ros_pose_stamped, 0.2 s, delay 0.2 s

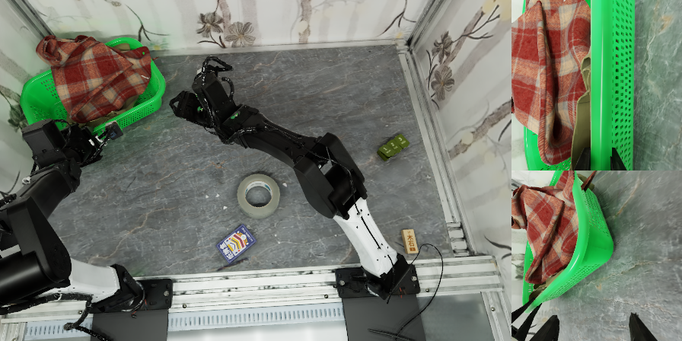R 471 170 120, 51 69 -51, 9 -63 -77, 56. L 418 419 98, 79 2 -61, -57 -33 -75, 17. Camera -13 -8 865, 36 -1 -93, -6 -100 -1
right_pose: {position: {x: 0.4710, y: 0.1696, z: 0.1195}, orientation: {x: -0.864, y: 0.076, z: -0.260, w: 0.424}}
right_gripper: {position: 0.0560}
left_pose: {position: {x: 0.4177, y: 0.4187, z: 0.0981}, orientation: {x: -0.735, y: 0.516, z: -0.353, w: 0.262}}
left_gripper: {position: 0.0167}

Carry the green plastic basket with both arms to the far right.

right_pose: {position: {x: 0.4710, y: 0.1696, z: 0.1195}, orientation: {x: -0.864, y: 0.076, z: -0.261, w: 0.425}}
right_gripper: {position: 0.0561}
left_pose: {position: {x: 0.3754, y: 0.4015, z: 0.0988}, orientation: {x: -0.736, y: 0.515, z: -0.355, w: 0.260}}
left_gripper: {position: 0.0000}
